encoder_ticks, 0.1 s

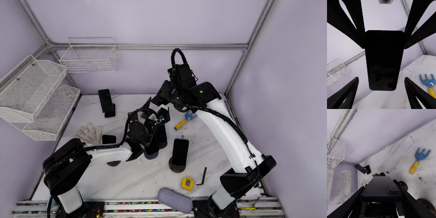R joints 30 96 115 -59 8 52, 391 -95 351, 71 26 -66, -19 -83 -53, 71. L joints -51 108 60 63 -30 41, 391 -48 286, 91 -34 22, -18 -83 -53, 92. Camera -57 -62 795, 64 -1 -77, -1 -100 1
2393,3144,3357,1373,2141,2635,71,1469,3273,2729,2760,1706,2517,92

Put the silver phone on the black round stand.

2394,3135,3351,1380,2141,2628,57,1456,3184,2621,2681,1675,2431,93
